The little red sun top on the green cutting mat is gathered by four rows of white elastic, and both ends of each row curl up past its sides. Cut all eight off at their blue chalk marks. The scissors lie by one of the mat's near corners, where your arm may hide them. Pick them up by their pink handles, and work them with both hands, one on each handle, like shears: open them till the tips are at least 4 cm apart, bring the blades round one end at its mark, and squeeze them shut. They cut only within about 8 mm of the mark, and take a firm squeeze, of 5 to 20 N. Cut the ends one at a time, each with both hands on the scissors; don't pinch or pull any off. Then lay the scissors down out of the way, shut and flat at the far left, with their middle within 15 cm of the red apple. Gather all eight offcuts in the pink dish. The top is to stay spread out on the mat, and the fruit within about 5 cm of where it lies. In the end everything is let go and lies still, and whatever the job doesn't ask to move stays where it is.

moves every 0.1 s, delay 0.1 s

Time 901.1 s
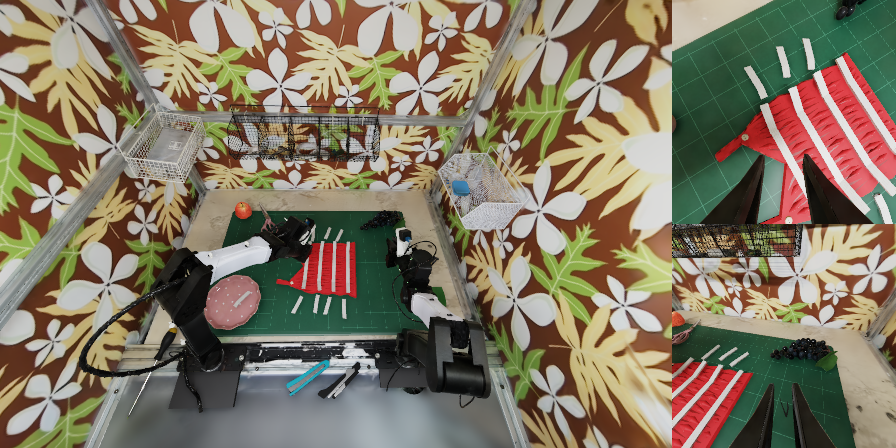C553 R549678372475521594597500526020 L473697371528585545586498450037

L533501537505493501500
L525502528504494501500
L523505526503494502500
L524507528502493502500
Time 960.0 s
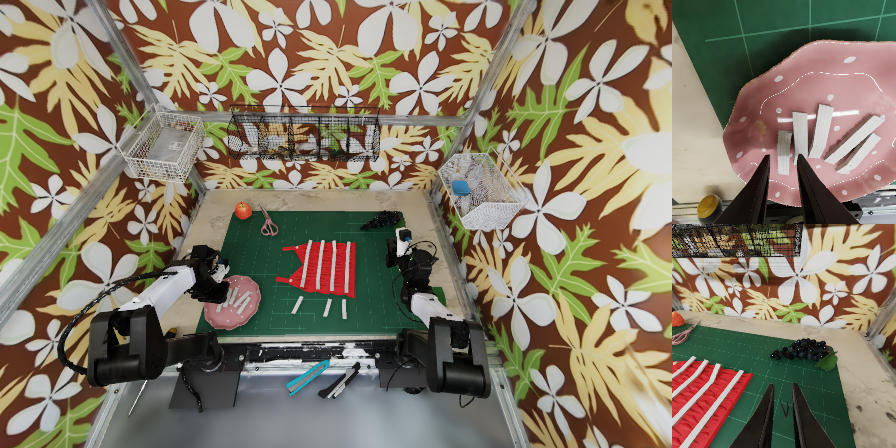C553 R549678372475521594597500526020 L399710326499600502600501491025

L505487501500501500500
L509476501500503500500
L527466500500504500500
L543462497500506500500
L550471491498505499511
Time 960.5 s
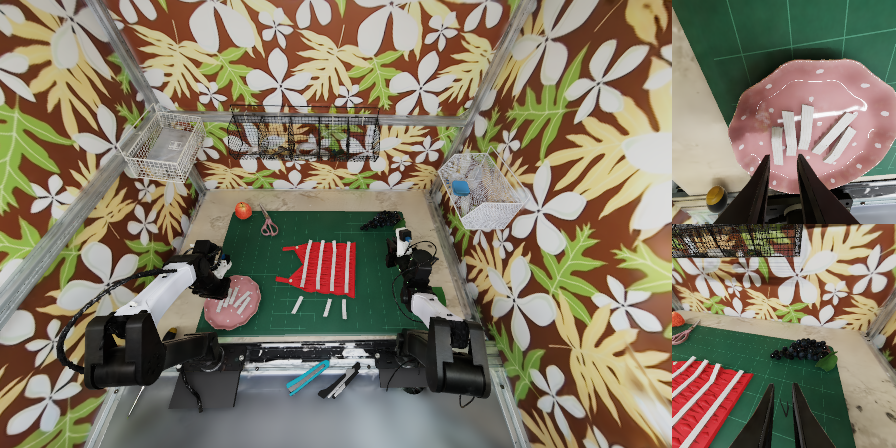C553 R549678372475521594597500526020 L404703328499600504599501486025

L546480488497501500511
L540488487496498500506
L539491490497498500500
L540494494498498501500
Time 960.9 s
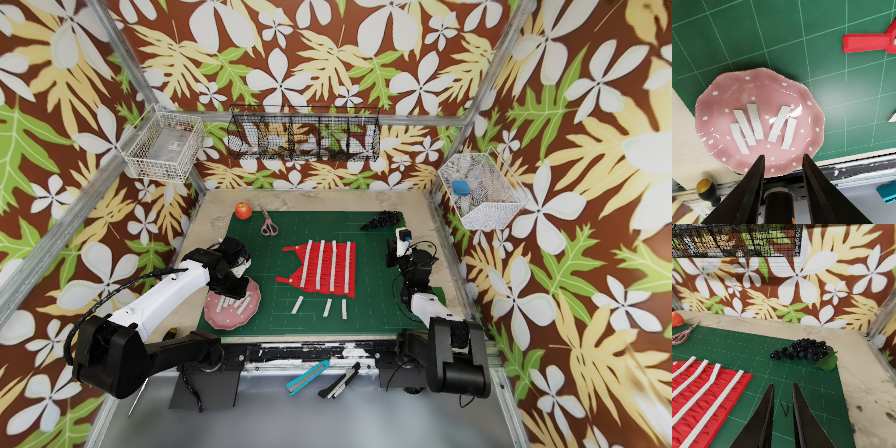C553 R549678372475521594597500526020 L420697327500600503597501477036

L541496495498499501500
L541499496499499501500
L541501497500499500500
L541502498500499500500
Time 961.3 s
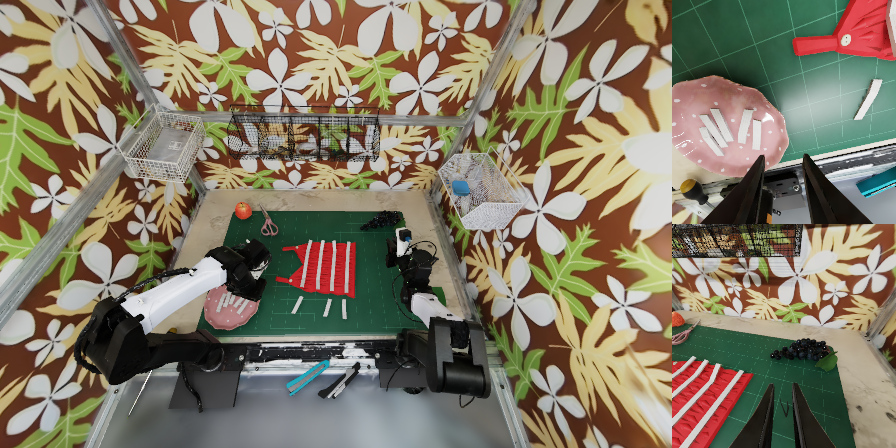C553 R549678372475521594597500526020 L434696325500600501596501472036

L543505500501500500500
L544508502501500499500
L543510502502500499500
L542514502502501499500
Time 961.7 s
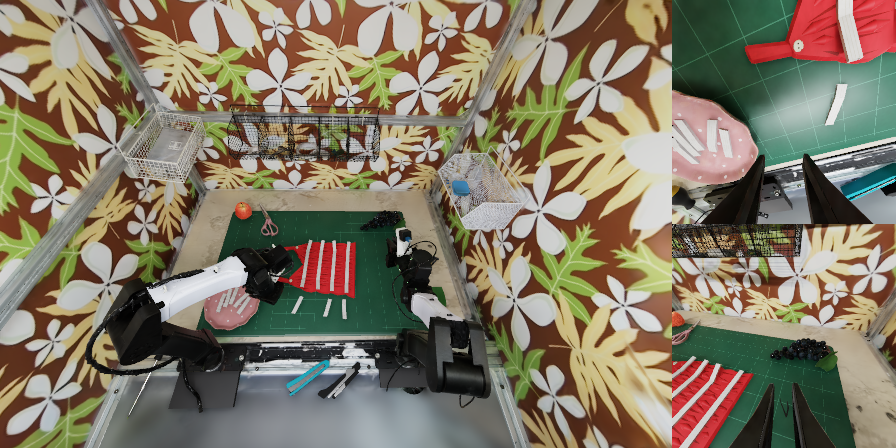C553 R549678372475521594597500526020 L447699323499600500595501468036

L541517502502501499500
L538518502502502499500
L528514502
L521514503
